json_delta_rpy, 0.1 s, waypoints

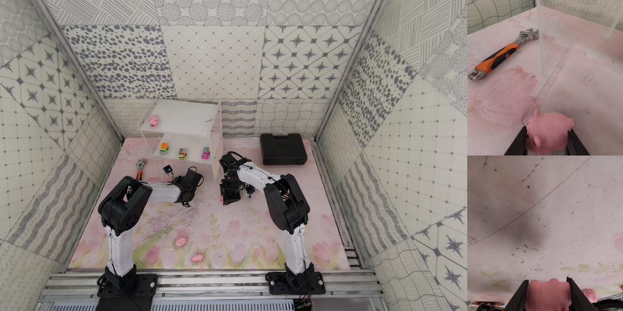R 319 -40 57, -7 33 -94, -97 -24 -1, 39. L 418 220 45, 64 59 -49, 67 -75 -3, 37. Camera -119 -69 903, 63 -1 -77, -1 -100 1

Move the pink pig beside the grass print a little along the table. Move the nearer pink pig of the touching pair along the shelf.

{"right": {"position": {"x": -0.8, "y": 4.6, "z": -4.9}, "rotation": {"roll": 1.0, "pitch": 1.6, "yaw": 0.7}, "grip": 0.35}, "left": {"position": {"x": 1.0, "y": 2.0, "z": 5.5}, "rotation": {"roll": -0.5, "pitch": -1.8, "yaw": 1.3}, "grip": 0.35}}
